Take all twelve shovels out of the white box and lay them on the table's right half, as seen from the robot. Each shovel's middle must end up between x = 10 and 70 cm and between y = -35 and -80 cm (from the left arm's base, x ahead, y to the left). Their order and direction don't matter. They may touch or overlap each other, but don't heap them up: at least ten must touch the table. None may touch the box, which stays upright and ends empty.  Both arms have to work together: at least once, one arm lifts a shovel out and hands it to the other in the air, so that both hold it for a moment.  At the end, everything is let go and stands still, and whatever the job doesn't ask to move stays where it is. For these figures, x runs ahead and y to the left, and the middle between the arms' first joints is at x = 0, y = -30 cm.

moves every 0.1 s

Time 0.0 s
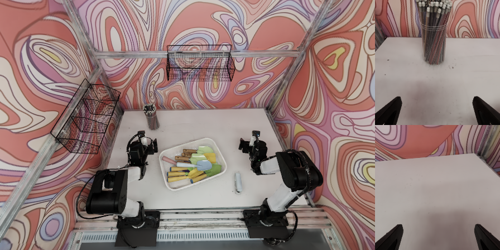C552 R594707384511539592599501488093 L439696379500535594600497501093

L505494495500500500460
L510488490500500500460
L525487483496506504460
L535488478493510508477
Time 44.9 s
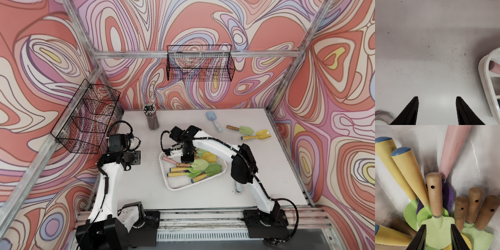C552 R495703348492600500502500600033 L429687345497588548600501505050

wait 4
R500498501
R500498501
R500498501
R500498501
R500498501
R500498501
R492497501500499501500
R484496501500497503500
R478503501500496504500
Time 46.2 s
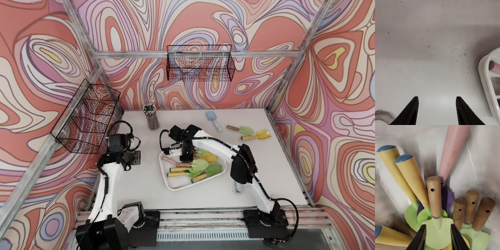C552 R493701348488599502501498600033 L429687345497588548600501505050

R477516498499495504500
R484529497498496501500
R488534499498497500500
R492534500
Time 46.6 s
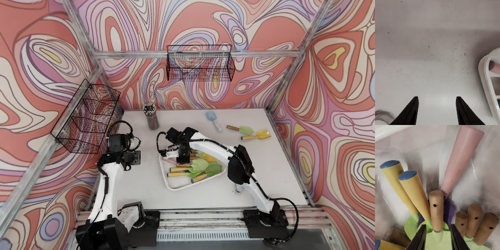C552 R488705347486599501499499600033 L429687345497588548600501505050

R494533500
R494529500
R494527500
R495523500
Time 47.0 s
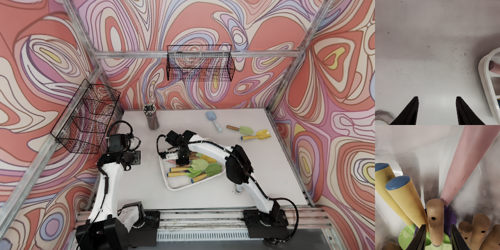C552 R487711348486599501499499600033 L429687345497588548600501505050

R496522499
R498518499
R499516499
R499514498
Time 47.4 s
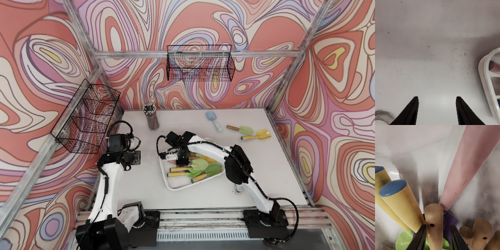C552 R487712348485599501498499600033 L429687345497588548600501505050

R500514498
R500514498
R500514498
R501512498
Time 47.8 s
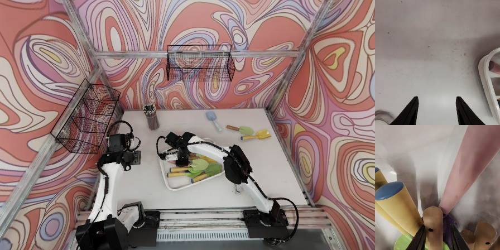C552 R487715348486599500498499600033 L429687345497588548600501505050

R501508498
R501503498
hold
hold
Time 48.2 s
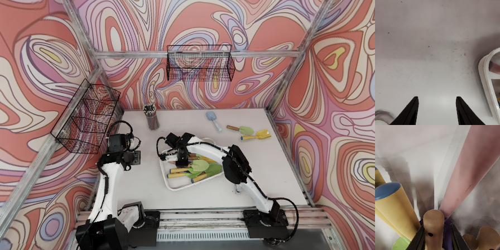C552 R487716348486599500498500600033 L429687345497588548600501505050

hold
R500503499
R499506499
R499505499
R499504499
R500502499
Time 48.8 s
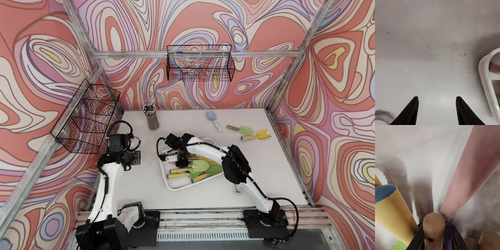C552 R486717348486599500497500600033 L429687345497588548600501505050

hold
hold
R500499500500500500468
R500499500500500500468
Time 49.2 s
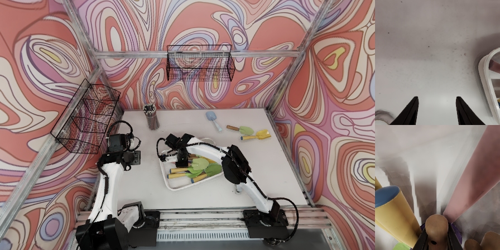C552 R486717347486599499497500600023 L429687345497588548600501505050

R500499501501501500479
R500499502501501500479
R500499502501501500479
R501491501
R502483501
R506468502
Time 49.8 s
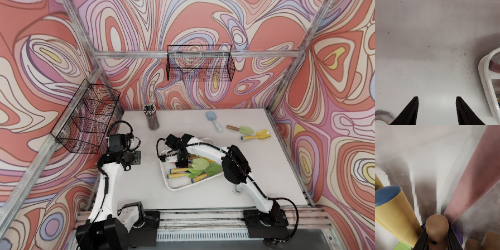C552 R487717347487599499497501600022 L429687345497588548600501505050

R510453503
R524440508502502501490
R539432513502503500490
R561439521502504500490
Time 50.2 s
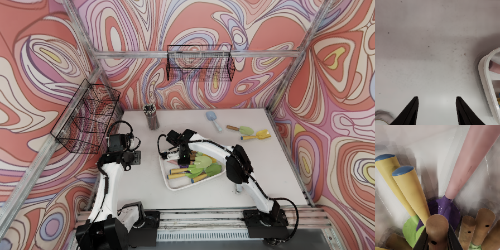C552 R492707347489599497498502600022 L429687345497588548600501505050

R577448529502504500490
R587466532502504499490
R587479531502503498490
R583487529502501498490
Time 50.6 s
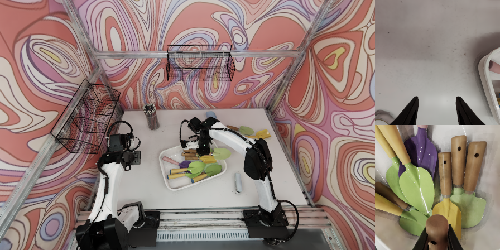C552 R519700356492600496506505600022 L429687345497588548600501505050

R579489530504500499490
R578487532505499500490
R579486534506499500490
R579485534507499499490
